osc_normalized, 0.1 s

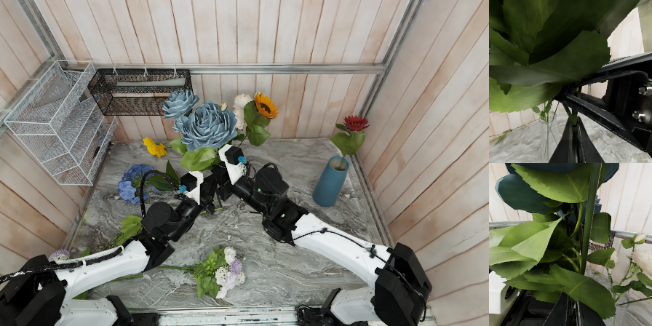R 314 30 371, 64 76 7, 76 -65 0, 8. L 311 23 319, 77 -60 20, -61 -79 -2, 6. Camera -117 -42 901, 63 -2 -77, -3 -100 0

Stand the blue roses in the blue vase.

[-0.005, 0.002, 0.001, 0.000, -0.005, -0.006, 1.00, 0.003, -0.005, -0.005, 0.000, 0.000, 0.000, 0.35]
